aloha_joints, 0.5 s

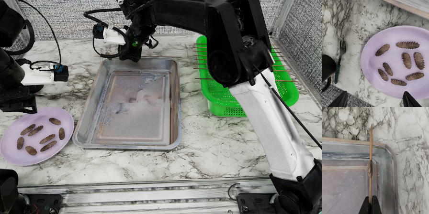R joints 38 139 127 -42 -14 -50, 455 102 106, 30 52 -80, 95 -6 32, 2. L joints -6 68 55 -63 -9 66, 233 304 137, 27 11 -96, -91 -30 -29, 67. Camera -124 -39 500, 66 2 -75, 0 -100 -2
[-0.108, 1.178, 0.965, -1.100, -0.151, 1.159, 0.74, 0.664, 2.421, 2.210, -0.736, -0.240, -0.874, 0.02]

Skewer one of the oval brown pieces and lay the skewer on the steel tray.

[0.031, 1.271, 1.034, -1.286, -0.039, 1.221, 0.75, 0.646, 2.466, 2.097, -0.496, -0.209, -0.965, 0.00]
